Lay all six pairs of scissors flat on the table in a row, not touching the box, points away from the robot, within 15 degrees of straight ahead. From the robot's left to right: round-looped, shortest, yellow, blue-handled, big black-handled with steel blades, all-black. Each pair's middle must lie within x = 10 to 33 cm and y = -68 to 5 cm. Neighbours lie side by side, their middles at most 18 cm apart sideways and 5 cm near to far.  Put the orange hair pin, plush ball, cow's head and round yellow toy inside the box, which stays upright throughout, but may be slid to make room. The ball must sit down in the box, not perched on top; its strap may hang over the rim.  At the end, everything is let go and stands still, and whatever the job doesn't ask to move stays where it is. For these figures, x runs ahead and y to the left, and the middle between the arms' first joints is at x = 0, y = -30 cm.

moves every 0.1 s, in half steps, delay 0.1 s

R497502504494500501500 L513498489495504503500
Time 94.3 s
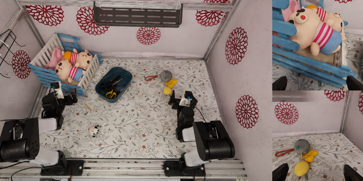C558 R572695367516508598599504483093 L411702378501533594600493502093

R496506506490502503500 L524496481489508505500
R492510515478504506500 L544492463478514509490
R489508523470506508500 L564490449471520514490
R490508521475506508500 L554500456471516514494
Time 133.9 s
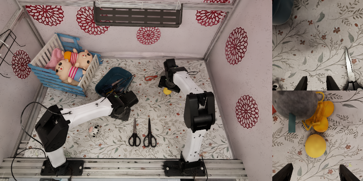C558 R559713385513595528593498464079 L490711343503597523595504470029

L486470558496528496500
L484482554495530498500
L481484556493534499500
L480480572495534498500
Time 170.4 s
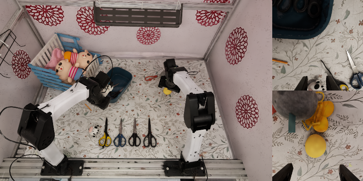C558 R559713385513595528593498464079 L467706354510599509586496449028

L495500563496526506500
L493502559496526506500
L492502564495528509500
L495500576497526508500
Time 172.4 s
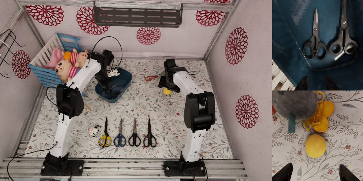C558 R559713385513595528593498464079 L464713388497600505557506418028

L497518513
L497516508
L497514508
L497514508
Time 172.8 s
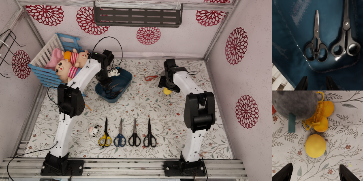C558 R559713385513595528593498464079 L464714388497600505557506418028

L497514508
L496514506
L499510503
L501504502
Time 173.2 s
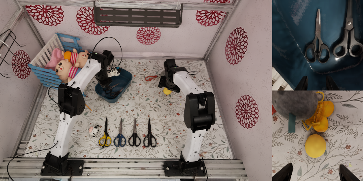C558 R559713385513595528593498464079 L463716389496600504557505418028

hold
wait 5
L504518503
L504536503
L503552501
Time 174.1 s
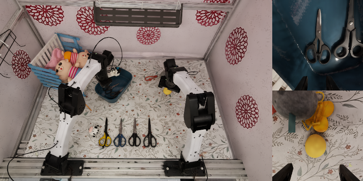C558 R559713385513595528593498464079 L463717390497600504556505418028

L504552500
L505540506
L505522506
L504522503
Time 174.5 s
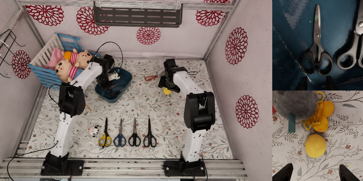C558 R559713385513595528593498464079 L463725390497600504556505418028

L502522499
L501524497
L501516497
L501514497
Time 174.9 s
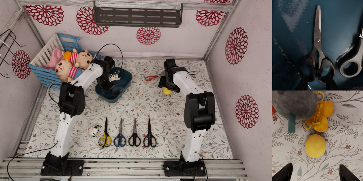C558 R559713385513595528593498464079 L463727390497600504556505418028

L500518496
L499524494
L499522494
L500516496
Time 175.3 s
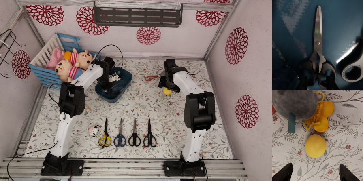C558 R559713385513595528593498464079 L463729390497600505557506418028

L499514494
L498514492
L497514490
L499512489
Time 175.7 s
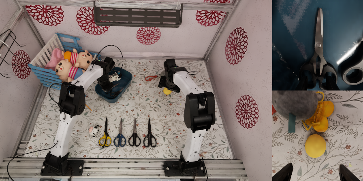C558 R559713385513595528593498464079 L464729391498600506557506418028

L499512489
L498508492
L500504496
hold
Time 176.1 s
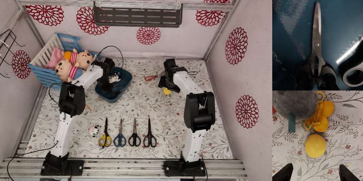C558 R559713385513595528593498464079 L463731390497600504557505418028

hold
hold
hold
L500500500500500500471
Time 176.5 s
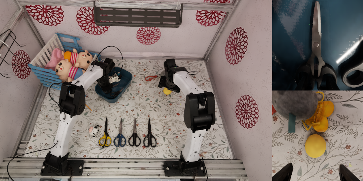C558 R559713385513595528593498464079 L463731390497600504557505418028

L500500500500500500471
L500498500500500500483
L500500500500500500483
L500498500500500500483
L503482501504500498490
L506466504508500498490
L507438505513500496490
L508412507519500493490
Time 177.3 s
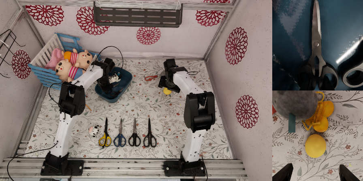C558 R559713385513595528593498464079 L463731389497600504557505418017

L510376511526500489490
L512350516534500488490
L512358516531502487490
L512382510526502489490
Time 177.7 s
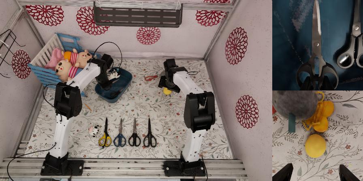C558 R559713385513595528593498464079 L464716391501599515557512419017

L510426506517502494490
L509454505512500496490
L508462503510500497490
L508462503510502497490
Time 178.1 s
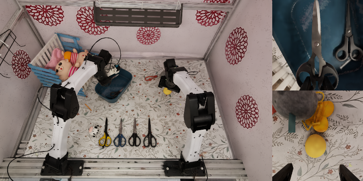C558 R559713385513595528593498464079 L464711391503598519557514419017

L506462504508502498490
L505462502508500498490
L505464502507500496490
L504466504509500496490
L503474505507500496490
L503488505
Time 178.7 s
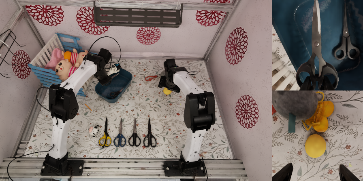C558 R559713385513595528593498464079 L465706391504597522557516419017

hold
L501510502
L500512500
L500512500
